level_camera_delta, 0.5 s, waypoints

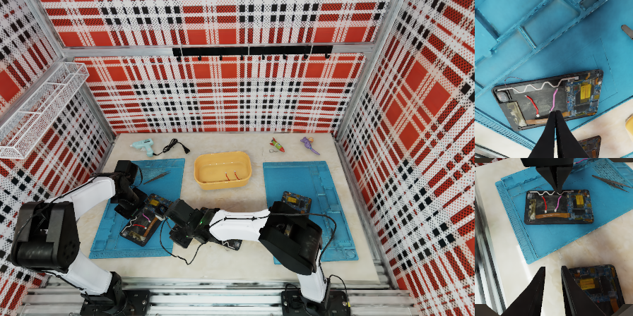R -220 791 343, -56 78 27, 43 -1 90, 23. L -381 817 433, 1 99 13, 53 -11 84, 0. Camera 873, -1 76 65, 100 2 0

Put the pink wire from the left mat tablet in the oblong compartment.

R500500500500500500499 L490490498500502501500
